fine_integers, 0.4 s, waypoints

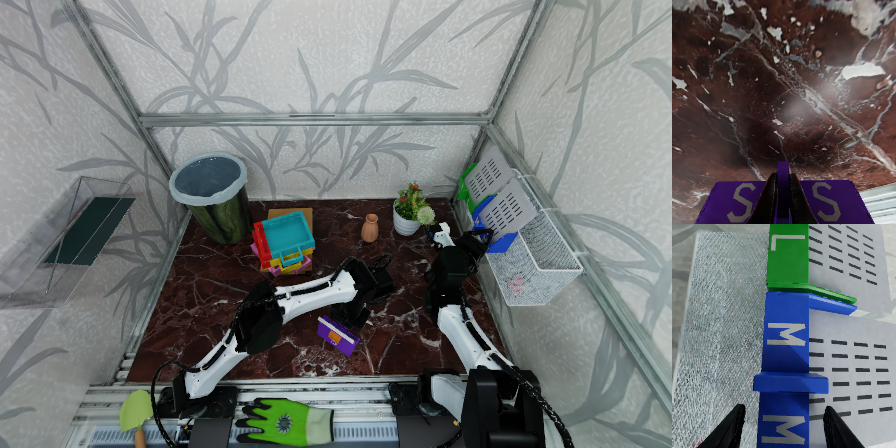R 315 -447 302, 58 -81 6, 0 8 100, 54. L 190 -89 54, -7 12 -99, -56 -83 -6, 8. Camera -116 -58 893, 64 -1 -77, -1 -100 0
31530,-44722,30231,14400,5032,4581,5371,19033,-8913,5406,-29098,8823,1626,792

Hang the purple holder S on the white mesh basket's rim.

31511,-44741,30324,14395,4991,4588,5378,20545,-6642,10482,-27452,15034,220,0
